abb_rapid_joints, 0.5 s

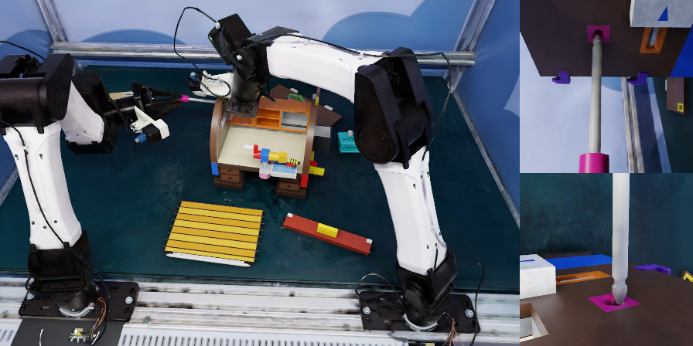R joints 45 120 108 -45 13 -46, 403 38 149, 52 19 -83, 85 -11 51, 23. L joints 7 118 48 74 73 87, 422 186 143, 38 -92 1, 1 0 -100, 13. Camera -296 -34 686, 67 3 -74, 4 -100 0
T_ROB_R: MoveAbsJ [44.7,120.1,108.4,-45.3,12.8,-46.0], vmax, fine, tool0;
T_ROB_R: g_MoveTo 23.0;
T_ROB_L: MoveAbsJ [6.6,117.7,48.3,73.6,73.0,87.5], vmax, fine, tool0;
T_ROB_L: g_MoveTo 13.3;

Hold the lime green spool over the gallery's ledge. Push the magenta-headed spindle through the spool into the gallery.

T_ROB_R: MoveAbsJ [44.7,120.1,108.4,-45.4,12.8,-46.0], vmax, fine, tool0;
T_ROB_R: g_MoveTo 0.0;
T_ROB_L: MoveAbsJ [4.9,117.4,47.2,74.0,71.4,87.1], vmax, fine, tool0;
T_ROB_L: g_MoveTo 0.0;
